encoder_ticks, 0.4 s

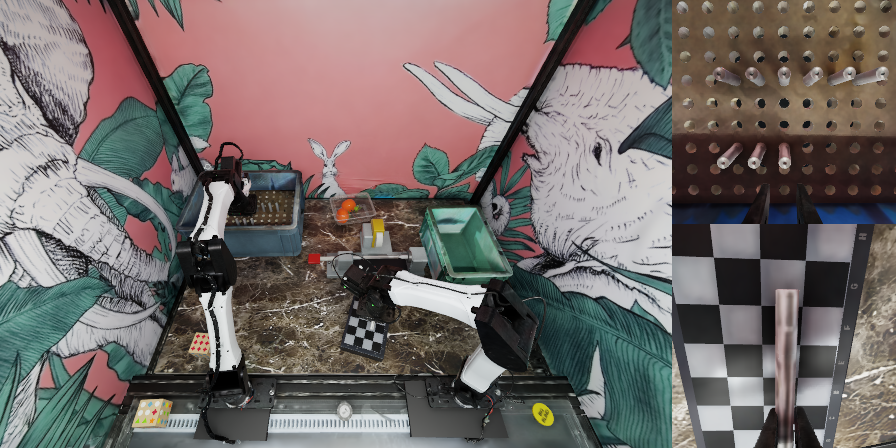R joints 54 97 65 -57 8 68, 193 -75 72, 12 -6 -99, -26 -96 2, 11. L joints 7 130 132 -71 1 5, 517 350 169, 35 1 -94, 2 -100 0, 19. Camera -120 43 879, 64 0 -77, 0 -100 0
2666,3147,2789,1404,2138,2827,11,2126,3532,3551,1239,2058,2100,19

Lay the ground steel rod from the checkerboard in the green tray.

2666,3145,2794,1404,2138,2826,0,2126,3532,3551,1239,2058,2100,20
